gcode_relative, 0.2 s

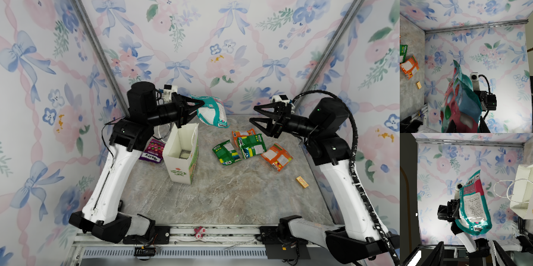R 270 -107 497, 36 93 0, 3 -1 -100, 55. L 301 74 508, 46 -88 -12, -1 -14 99, 21. Camera -116 78 887, 62 -1 -78, 0 -100 1

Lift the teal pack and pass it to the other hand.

T1 G91 G1 X0.1 Y9.9 Z0.3 A0.9 B1.1 C0.9 S55.6
T2 G91 G1 X-0.8 Y-2.1 Z-0.6 A-0.9 B1.4 C-0.7 S18.2
